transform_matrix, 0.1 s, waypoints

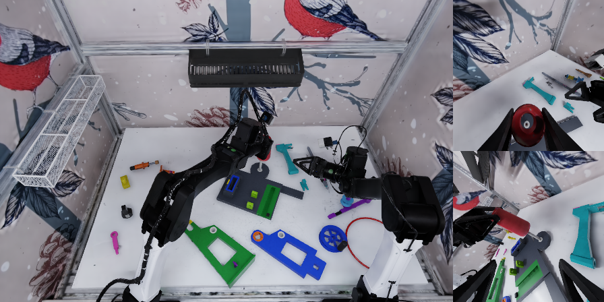R 448 -197 131, 51 84 -21, 46 -46 -76, 93. L 504 -73 196, 69 -55 -46, -63 -78 -1, 41. Camera -126 71 876, 65 0 -76, -1 -100 0
right matrix: 0.731 0.456 0.507 0.448 -0.291 -0.463 0.837 -0.197 0.617 -0.760 -0.206 0.131; gripper: 0.093
left matrix: 0.353 -0.631 0.691 0.504 -0.301 -0.776 -0.555 -0.073 0.886 -0.012 -0.463 0.196; gripper: 0.041

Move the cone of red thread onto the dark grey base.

right matrix: 0.744 0.451 0.492 0.445 -0.281 -0.458 0.844 -0.196 0.606 -0.766 -0.214 0.127
left matrix: 0.375 -0.624 0.685 0.505 -0.307 -0.781 -0.544 -0.071 0.874 -0.007 -0.485 0.185; gripper: 0.034
